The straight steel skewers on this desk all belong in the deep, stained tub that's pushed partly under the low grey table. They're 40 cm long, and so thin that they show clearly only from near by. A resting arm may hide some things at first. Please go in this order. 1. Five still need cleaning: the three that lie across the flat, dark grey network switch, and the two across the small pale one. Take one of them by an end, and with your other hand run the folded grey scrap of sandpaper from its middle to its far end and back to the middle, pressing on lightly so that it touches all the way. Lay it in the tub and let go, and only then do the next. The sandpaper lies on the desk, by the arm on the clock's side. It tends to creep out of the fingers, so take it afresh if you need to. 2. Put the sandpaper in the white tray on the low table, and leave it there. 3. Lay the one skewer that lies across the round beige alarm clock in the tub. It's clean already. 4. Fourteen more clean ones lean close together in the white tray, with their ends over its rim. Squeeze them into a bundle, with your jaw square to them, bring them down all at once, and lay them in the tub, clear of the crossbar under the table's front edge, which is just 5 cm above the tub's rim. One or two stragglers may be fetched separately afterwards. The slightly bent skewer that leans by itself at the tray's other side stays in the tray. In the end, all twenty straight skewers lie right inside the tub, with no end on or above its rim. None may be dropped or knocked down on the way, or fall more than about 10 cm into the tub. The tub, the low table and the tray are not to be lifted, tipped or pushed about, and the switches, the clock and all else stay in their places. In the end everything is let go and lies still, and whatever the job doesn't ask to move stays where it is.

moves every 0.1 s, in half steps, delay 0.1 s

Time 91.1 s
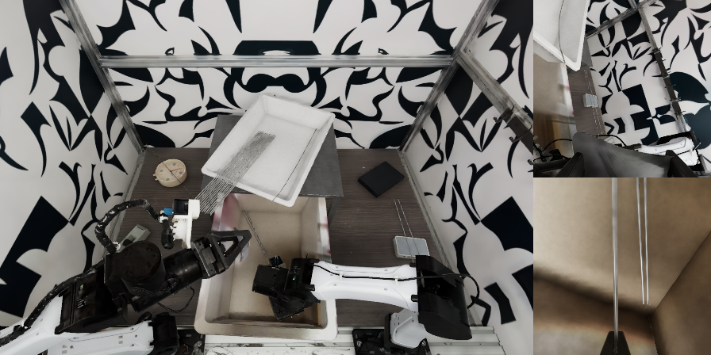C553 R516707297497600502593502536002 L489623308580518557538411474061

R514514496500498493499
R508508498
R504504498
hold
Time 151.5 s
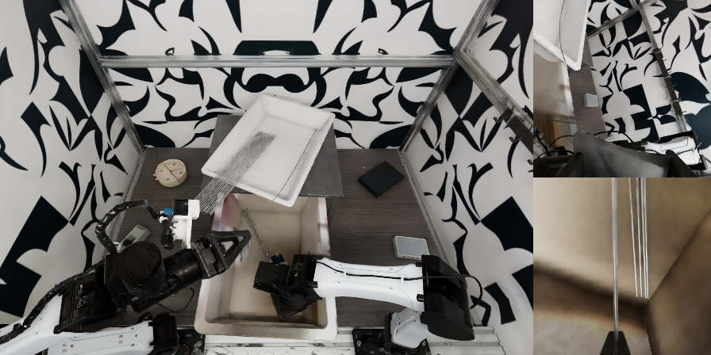C553 R517704297498600502593502537002 L489623308580518557538411474061

R506534494
R507530495
R510524494
R512520495501498494499
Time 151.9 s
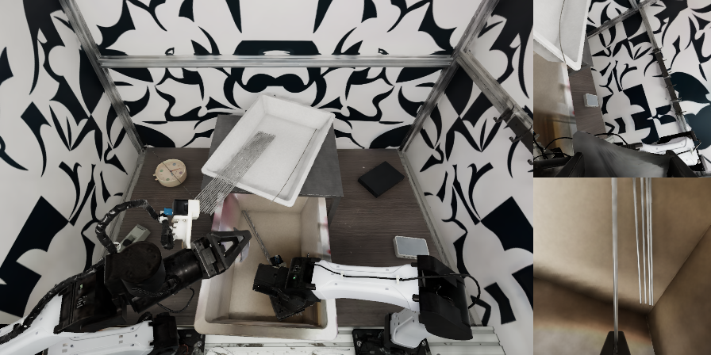C553 R516706297497600502593502536002 L489623308580518557538411474061

R513518494500498493499
R513518494500498493499
R516518493500498493499
R513516494499498495499
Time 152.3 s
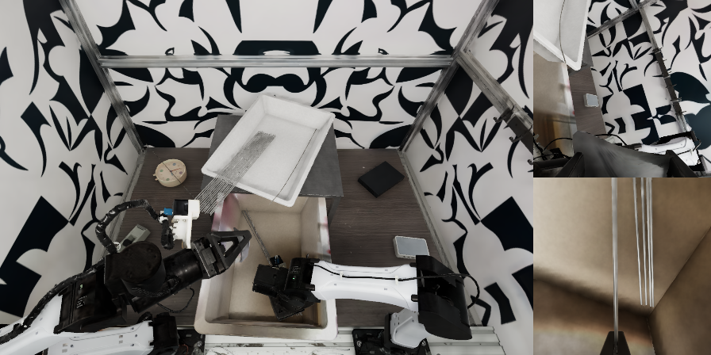C553 R517707297498600503593501536002 L489623308580518557538411474061

R509510496
R503504499
hold
hold
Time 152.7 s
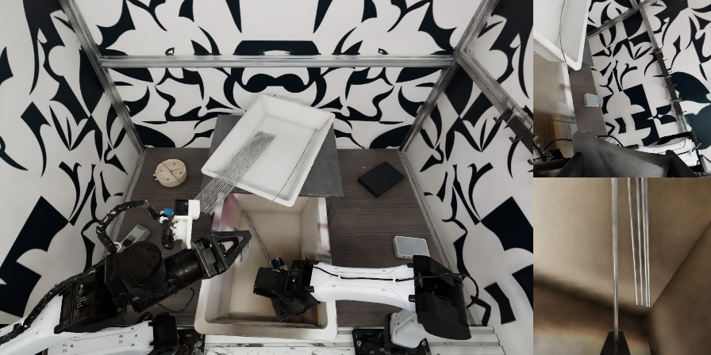C553 R518708296499600502593500536002 L489623308580518557538411474061

hold
R500500500500500500520
R500500500500500500520
R500500500500500500515
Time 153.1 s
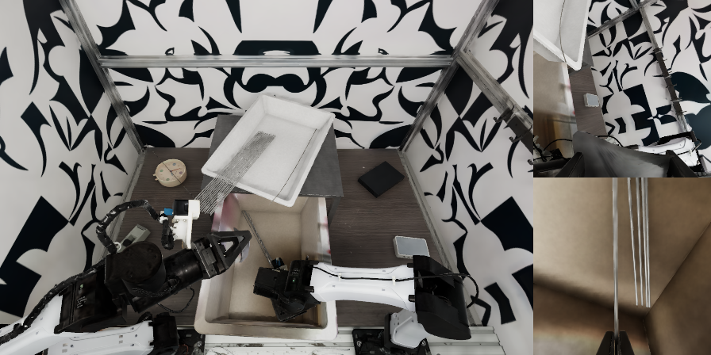C553 R518709296499600502593500536019 L489623308580518557538411474061

hold
hold
hold
R505470499502496501500 L508492514505500507500
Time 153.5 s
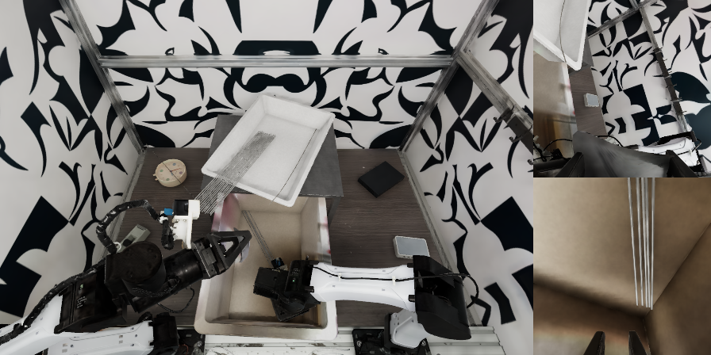C553 R518709296499600502593500536020 L489623308580518557538411474061

R510440499506494501500 L514484527511498518500
R514412499509492505500 L523476536515496525500
R506416501509492508500 L519476523511500520500
R510408503509492508500 L515482522512502523500
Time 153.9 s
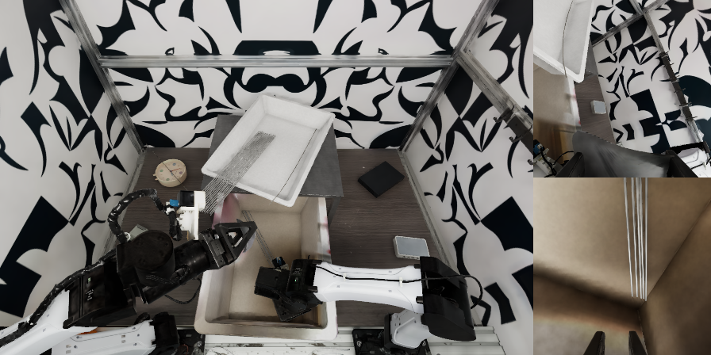C553 R519701296498600505592500539020 L493621314576522561547416471061

R519410504510492503500 L510484527514500527500
R524398502510490503500 L514476536517500531500
R520416502509492505500 L511484525511500525500
R533420510509494505500 L512494530509502528500
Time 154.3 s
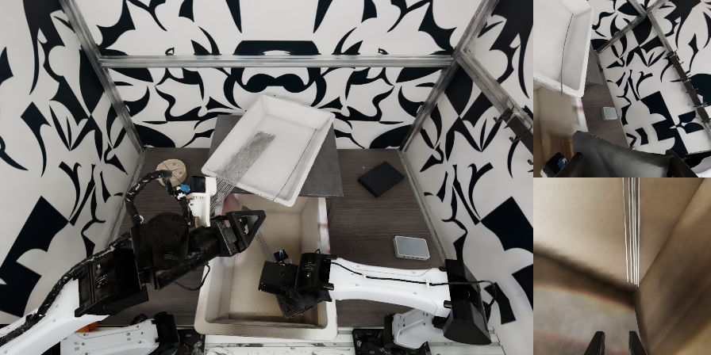C553 R520690297496600508591500541020 L496618319573527563557425467061

R547426518508494502500 L512498535510502531500
R554416527510496503500 L512486544513500533500
R564418537510498506500 L516486548515502534500
R574430543510500506500 L516494551513504538500
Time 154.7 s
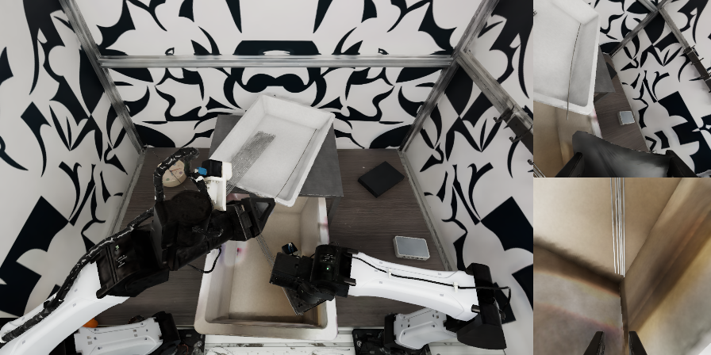C553 R527681300494599512590500543020 L499617327567534565568436464061

R583444544509500505500 L514500555512502539500
R586456539507502504500 L515504557510504538500
R590468532506500501500 L512506558509506540500
R593480527504500500500 L509510563509506540500
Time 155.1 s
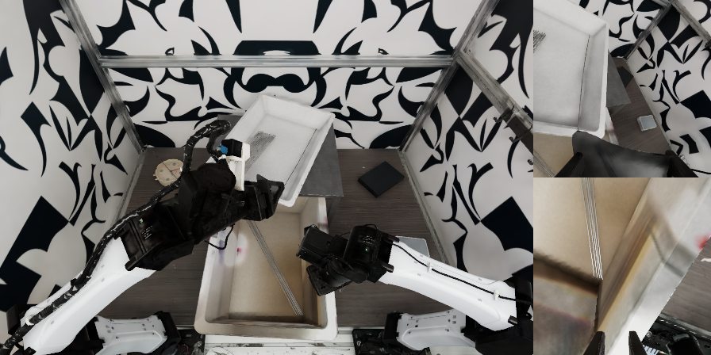C553 R539674307491598516592502538020 L503617338560542568578451461061

R597486517505500499500 L508512565507506539500
R594490509506500501500 L506518566506508541500
R592490500506498501500 L505522568505508540500
R592494493506500501500 L500528572504508541500
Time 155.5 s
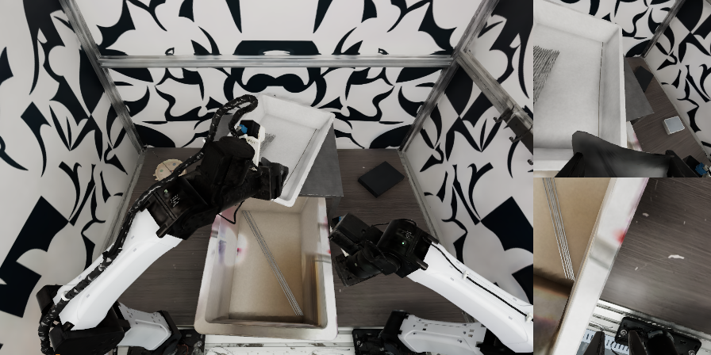C553 R555673311493598520594500533020 L505619350552549569585468458061

R587498486506500501500 L495534571502510540500
R585502478506500501500 L493536572500510539500
R556500479 L493528547499510530500
R525498485502492501500 L495532544496510528500
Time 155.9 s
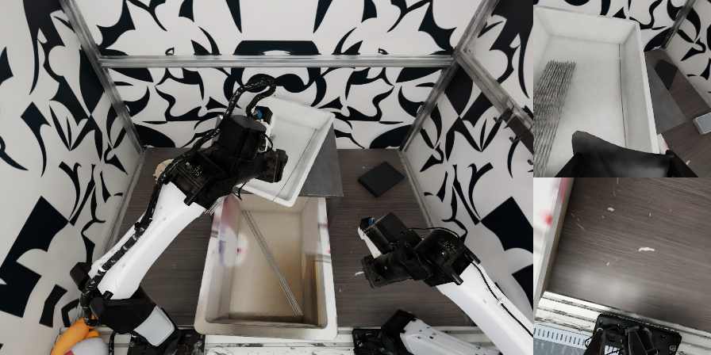C553 R570672310494596526596499526020 L505624364544557569588484456061

R502496492499488502500 L494538545496510528500
R495500497497492501500 L494544561495508529500
R495500497498494503500 L494542543494506522500
R494498494 L501552538489506519500
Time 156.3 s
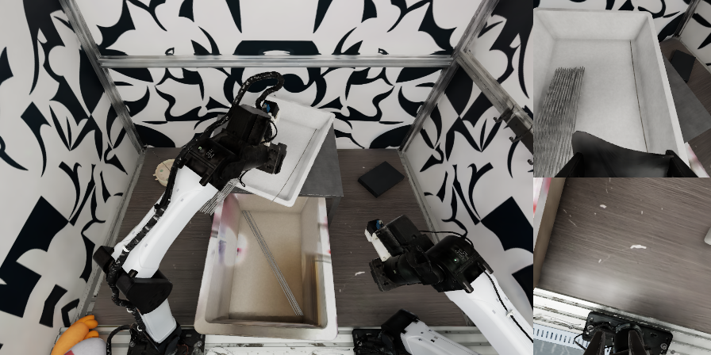C553 R571672309495596526595497530020 L505630373539563568588495454061

R496496495 L504556533487506518500
R496496495 L507554536486504515500
R498496496 L508566537484502516500
L510568531481502512500
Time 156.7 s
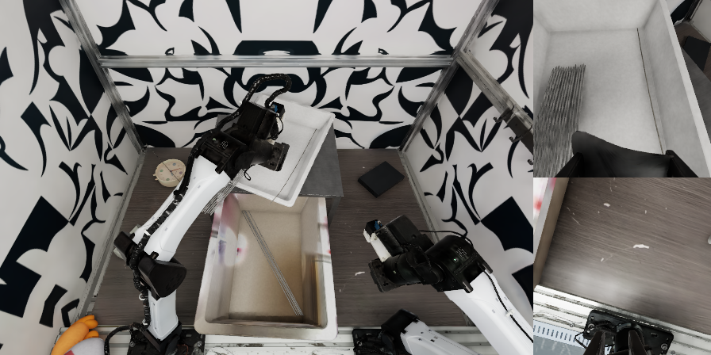C553 R570672309493597525595499532020 L507638379535569563588499452061

L510560522482502511500
L507548516484502507500
L502538508487500506500
L500532504488500505500
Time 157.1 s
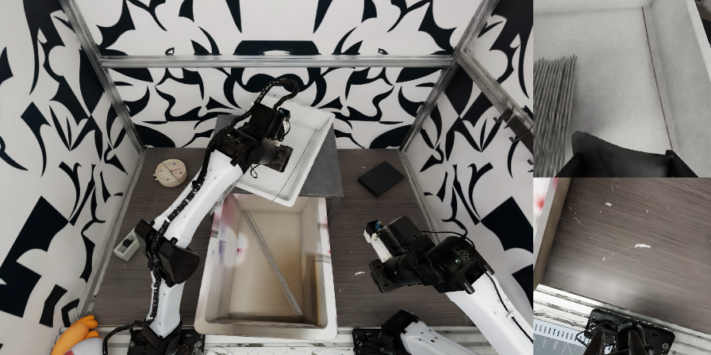C553 R570672309492597525595499532020 L509646383533574558587500451061

L498530503490500506500
L498528503491500504500
L496528502491498504500
L497528501491498504500
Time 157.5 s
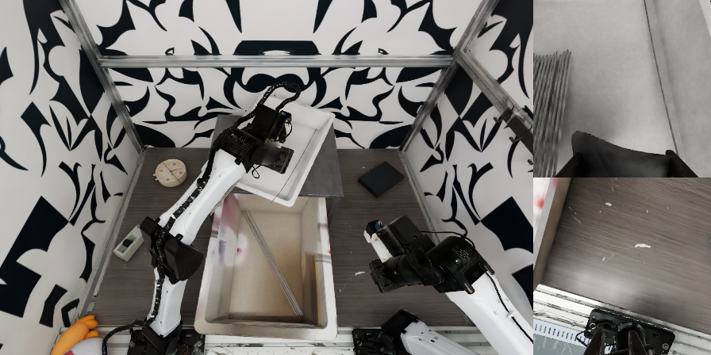C553 R570672309492597525595499532020 L509649384532576557587500451061

L498532503488498505500
L498536503488498505500
L496532502488498505500
L495520497491498504500
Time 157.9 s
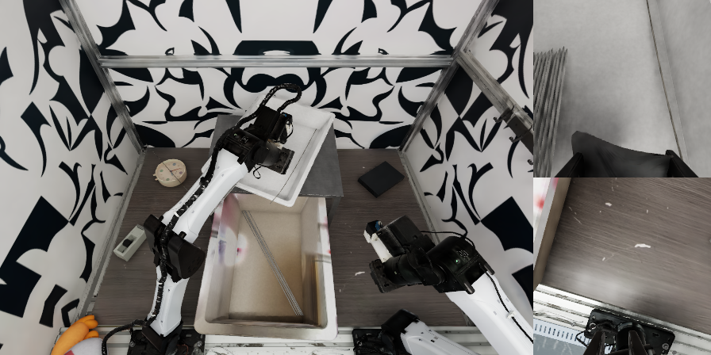C553 R570672309492597525595499532020 L510652385531577555587500451061

L493512496492498502500
L495510497494498503500
L495510497495498501500
L495510497495498501500
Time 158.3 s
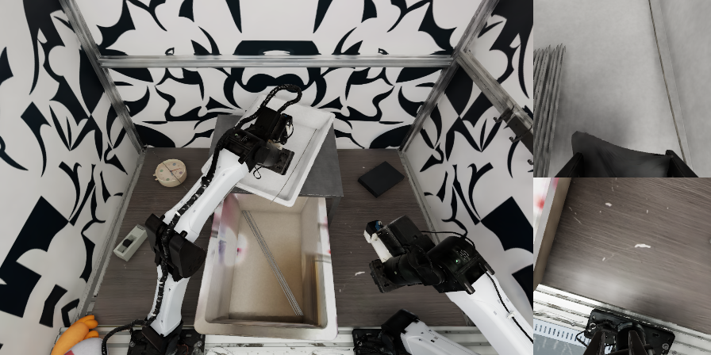C553 R570672309492597525595499532020 L510652385531578555587500451061

L495510497495498501500
L495510497
L498506499
hold
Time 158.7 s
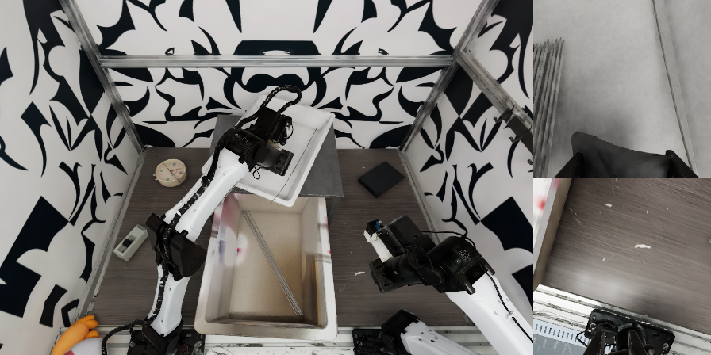C553 R570672309492596525595499532020 L509654385530579553587500451061

hold
hold
hold
L500498500500500500518
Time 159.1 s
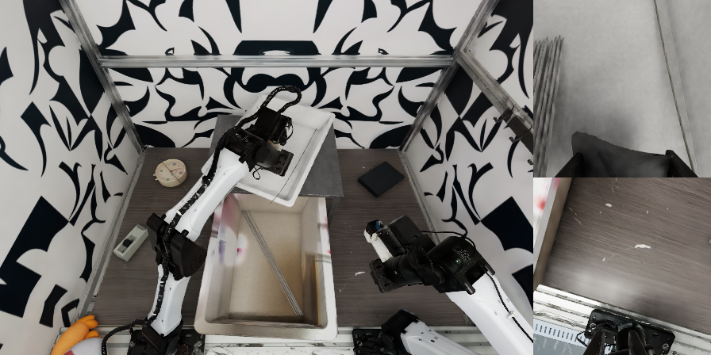C553 R570672309492596525595499532020 L509654385530579553587500451061

L500498500500500500518
L500498500500500500511
hold
hold
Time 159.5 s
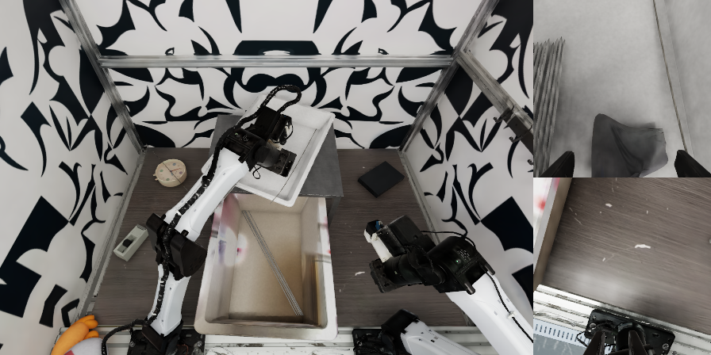C553 R570672309492596525595499532020 L509653385530579553587500451077

hold
L499480495504500498500
L494458490510500494500
L486426476517500491500
L477394459523500488500
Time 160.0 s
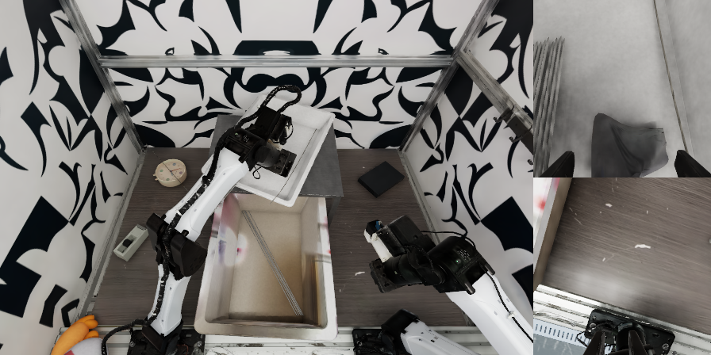C553 R570672309492596525595499532020 L509653384530579553587500451077

L451364446528496484460
L430348438533492482460
L413378454527484486462
L407418476518478492482
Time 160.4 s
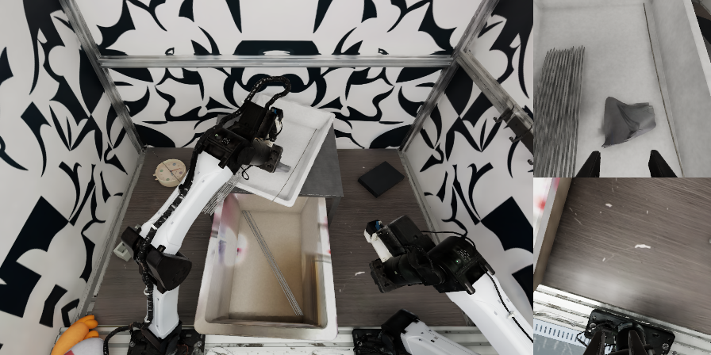C553 R570672309492596525595499532020 L501635375535571561588498452030

L401458500511472497491
L427488506503476502500
L426494501501478503500
L420484495501478503500
